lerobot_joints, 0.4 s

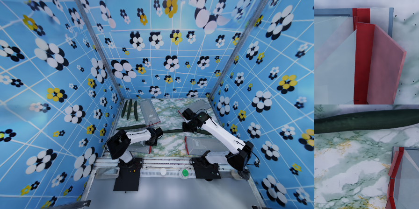R joints 37 75 74 -77 -1 39, 198 -154 197, 16 15 -98, -3 -99 -15, 29. L joints -52 88 45 -49 -6 -46, 147 137 20, 4 10 -99, -12 -99 -10, 5. Camera -135 45 915, 65 3 -76, 1 -100 -4
{"right_j1.pos": 37.3, "right_j2.pos": 74.7, "right_j3.pos": 73.9, "right_j4.pos": -77.3, "right_j5.pos": -0.7, "right_j6.pos": 38.7, "right_grip.pos": 30, "left_j1.pos": -52.4, "left_j2.pos": 88.3, "left_j3.pos": 45.2, "left_j4.pos": -48.7, "left_j5.pos": -5.8, "left_j6.pos": -46.2, "left_grip.pos": 5}

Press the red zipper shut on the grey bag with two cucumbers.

{"right_j1.pos": 37.3, "right_j2.pos": 76.8, "right_j3.pos": 72.7, "right_j4.pos": -85.3, "right_j5.pos": 0.5, "right_j6.pos": 39.4, "right_grip.pos": 29, "left_j1.pos": -52.0, "left_j2.pos": 90.9, "left_j3.pos": 42.3, "left_j4.pos": -48.4, "left_j5.pos": -4.8, "left_j6.pos": -47.0, "left_grip.pos": 6}
